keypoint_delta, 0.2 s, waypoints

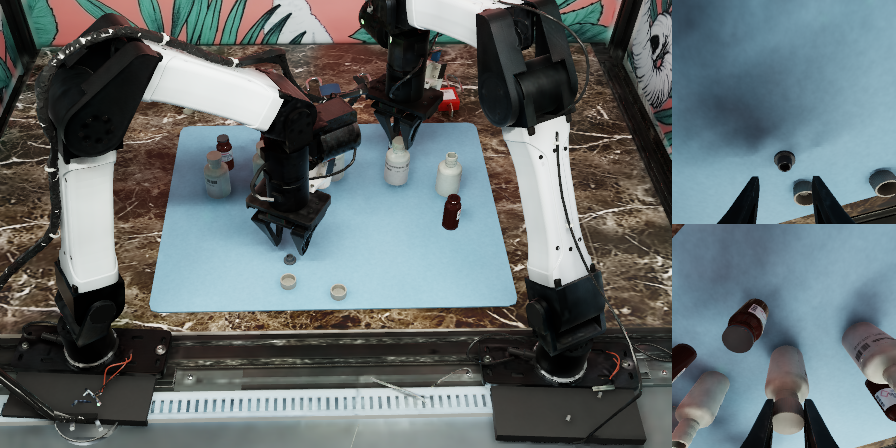R 104 775 934, 0 100 -2, 84 -1 -54, 22. L -64 819 754, -1 100 -1, 90 1 -45, 38. Camera 862, 0 72 69, 100 0 0

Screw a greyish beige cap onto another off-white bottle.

R500500500518500488482500512 L499501500496500502505500498
